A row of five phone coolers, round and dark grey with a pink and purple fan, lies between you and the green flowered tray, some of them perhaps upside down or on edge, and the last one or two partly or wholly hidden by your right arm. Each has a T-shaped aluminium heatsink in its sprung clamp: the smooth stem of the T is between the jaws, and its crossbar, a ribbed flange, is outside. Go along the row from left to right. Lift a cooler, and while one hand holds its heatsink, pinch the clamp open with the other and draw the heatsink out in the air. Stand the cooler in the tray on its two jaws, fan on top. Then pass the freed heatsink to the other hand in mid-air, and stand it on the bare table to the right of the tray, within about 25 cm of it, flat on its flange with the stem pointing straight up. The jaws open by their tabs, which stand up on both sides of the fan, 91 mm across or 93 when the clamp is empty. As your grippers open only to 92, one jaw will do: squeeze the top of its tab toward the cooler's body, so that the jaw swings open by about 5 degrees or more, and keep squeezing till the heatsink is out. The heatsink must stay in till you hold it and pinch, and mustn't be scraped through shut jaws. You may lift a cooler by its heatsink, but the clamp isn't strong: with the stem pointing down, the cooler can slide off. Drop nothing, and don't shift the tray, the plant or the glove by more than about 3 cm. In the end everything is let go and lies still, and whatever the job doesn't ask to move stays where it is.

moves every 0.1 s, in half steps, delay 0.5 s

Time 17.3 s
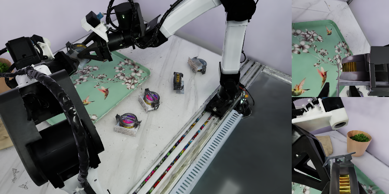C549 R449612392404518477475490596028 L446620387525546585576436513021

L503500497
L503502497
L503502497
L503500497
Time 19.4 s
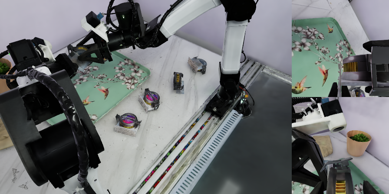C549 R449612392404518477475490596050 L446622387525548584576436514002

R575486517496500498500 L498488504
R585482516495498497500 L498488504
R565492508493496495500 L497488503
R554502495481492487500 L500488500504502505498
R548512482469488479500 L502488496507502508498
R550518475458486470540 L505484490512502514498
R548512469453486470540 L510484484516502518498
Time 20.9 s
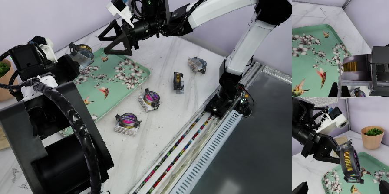C549 R470603390409518463467520592092 L449617383522539589581442506002

R529512478465490475500 L503482476530498538498
R513518475473492478500 L500484482525498532498
R500524476479494481500 L500488484521498527498
R493526474483494483500 L503496482518498524498
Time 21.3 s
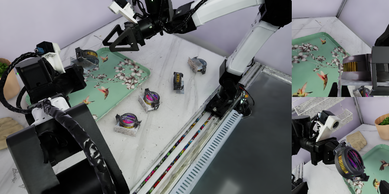C549 R474600385413517453464544582092 L454615376519527594590457495002

R489526475487494485500 L503502482515496521498
R489526481490496488500 L498504486512496516498
R492518488493498492500 L498504486510496515498
R495512494496500495500 L500504484512496516498
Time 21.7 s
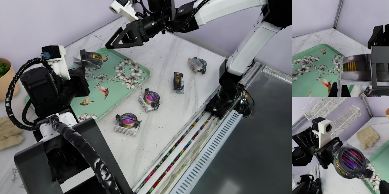C549 R477598382416515447464559573092 L457611372517515597596474488002

R496512495 L500506482512496516498
R495516497 L500506482512496516498
R496516498500500494500 L497506487508496512498
R496516498 L492508491505496509498
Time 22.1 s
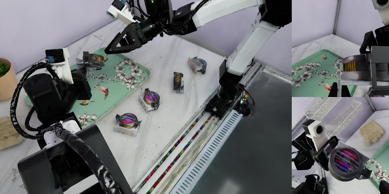C549 R476600379418515445466565568092 L458610370516509598597483485002

R497512500 L489512494502494506498
R500510500 L488516495500494503498
R500506500 L488520495497494503498
R501506502 L489522496496494501498
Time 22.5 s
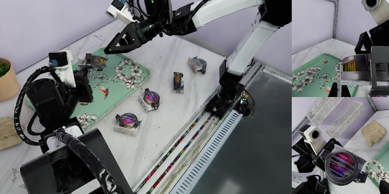C549 R475600379418515444466566567092 L460609368517504598598490483002

R501506502 L490522498496494501498
R500504500 L493516498
L493510501
L493506501
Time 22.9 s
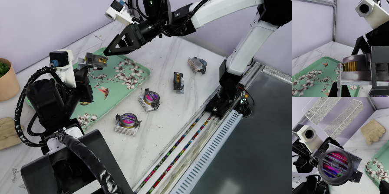C549 R475601378419515444466566567092 L460607368517501598598494483002

L494504502
L497504503
L497504503
hold
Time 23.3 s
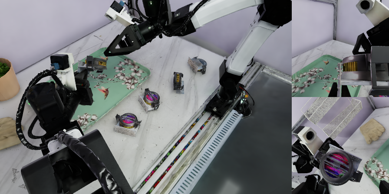C549 R475601378419517444467566567092 L460609367517502599598494483002

hold
hold
hold
hold
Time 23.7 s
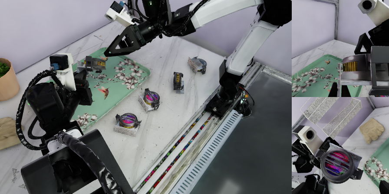C549 R475602378419517444468566568092 L459609367515503599599494485002

R497500497
R493502492498500501500
R486506483497502503500
R479508479495502504500
R473506478494504505500
R472502482494504505500
R477498488497504505500
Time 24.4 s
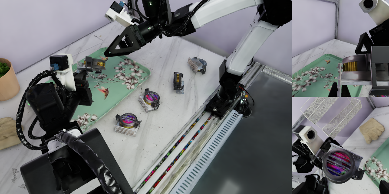C549 R475602378419517444468566568092 L459610367515503599599494485002

R479492491498504507500
R481484493498504507500
R478480493498504507500
R478478493497502508500
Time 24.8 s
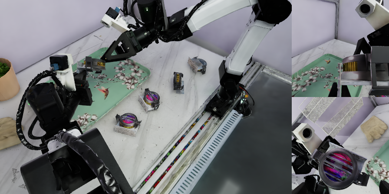C549 R472605374419517444468567567092 L459610367515503599599494485002

R479480494497502508500
R482482494498502507500
R486480496498502507500
R490476498499502508500
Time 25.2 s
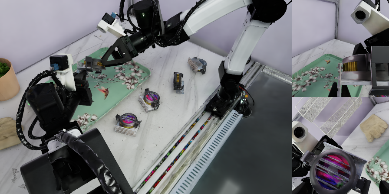C549 R469607372419518444469568567092 L459610367515503599599494485002

R494478500498502507500
R496482501498502507500
R496482501498500507494
R496482501498500507494
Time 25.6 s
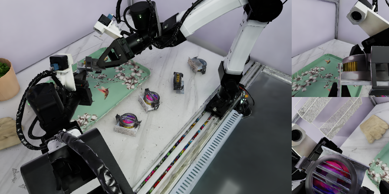C549 R467608371419518445469568567092 L459610367515503599599494485002

R497484500498500507500
R497486500
R497492500
hold
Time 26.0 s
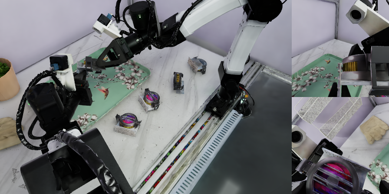C549 R467607371418517445469568567091 L459610367515503599599494485002

R500500500500500500460
R500502500500500500460
R502502499500500497460
R503504500500500497460
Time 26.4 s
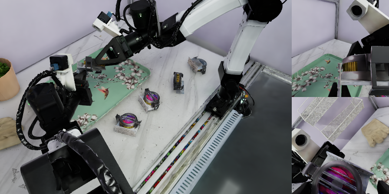C549 R466605371418515445468567566086 L459610367515503599599494485002

R503504500500500497460
R503506500
R503504500
R503504500
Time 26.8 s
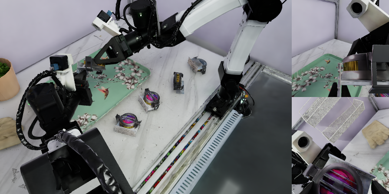C549 R466604371418514445467567566071 L459610367515503599599494485002

R503504500
R501504502
R503504500
R503504500
R503504500
R503504500
R503504500
R501504502
hold
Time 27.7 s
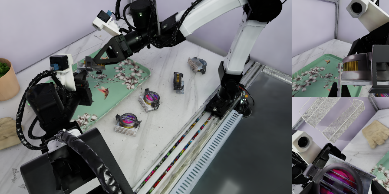C549 R466604371418514445467567566071 L459610367515503599599494485002

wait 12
L491498502
L481498503
L461500507
L443500510
R502500496 L429508506498498494498
R502500496 L428514502492498488498
R503498492 L452526491483500478498
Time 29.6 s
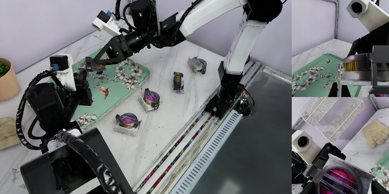C549 R466605371418514445467567567071 L459610367516504599599494484002

R502492493498496504490 L480544483473504468498
R506484500499498508490 L505570475463506458498
R512482511499498508490 L515580471458506452498
R511490525505500509490 L518572472461504455498
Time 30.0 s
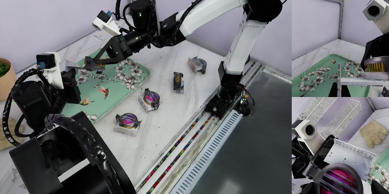C549 R466605372417516447470567567071 L448610369513503599599494487002

R507490536512500511490 L518564472466504458498
R487504543523500512490 L517562474469504461498
R468522543533500508490 L519560476471504464498
R448538537539498506490 L520554480475504468498
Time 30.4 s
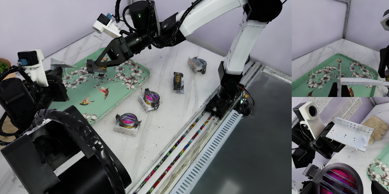C549 R467608371419518445470569566071 L441609368511507599599487490002

R433548539542496503490 L520546480479504473498
R442542537536498505490 L521540482482506479498
R442544540538500504490 L520536483484506482498
R439544542542500506490 L519532486487506482498
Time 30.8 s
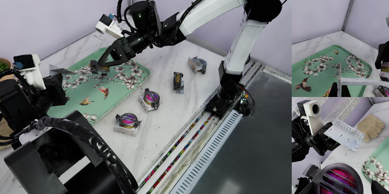C549 R468610375419521445469565569071 L441613365511515598596474493002

R439538542539502506490 L519532486488506484498
R437544546541504504490 L521532487488506484498
R437552549542504503490 L519532486487506485498
R438546548539504503490 L519530489488504486498
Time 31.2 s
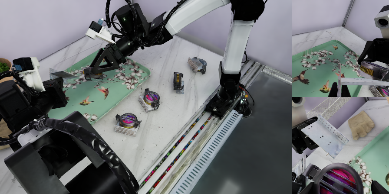C549 R460619378422531446467553578071 L441615365512520597595468495002

R437552549541504502490 L515526490491504489498
R437552549542502503490 L510522494493502492498
R440546547539502503490 L508520493495502494498
R440552547539502503490 L505516496
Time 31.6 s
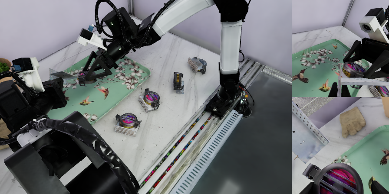C549 R453627381423540450464539585071 L441616364513520597594467495002

R437556546541502502490 L503512497
R447542540534504502490 L500506500
R455546536531504502490
R463546534527504501490
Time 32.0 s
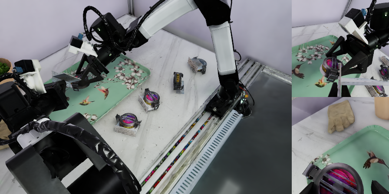C549 R444636385424549457463523590071 L443617363516523596592462494002

R461542531524504503490
R468542527518504503490
R477536520511504504490
R478524517508504506490
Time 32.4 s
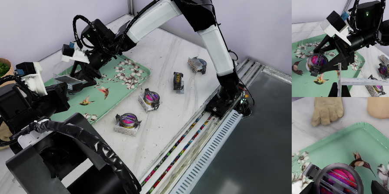C549 R437643389425555463462509592071 L444619363516524596592461494002

R476516515505504509490
R478508514505504509490
R479508513505504509490
R482512513505504509490
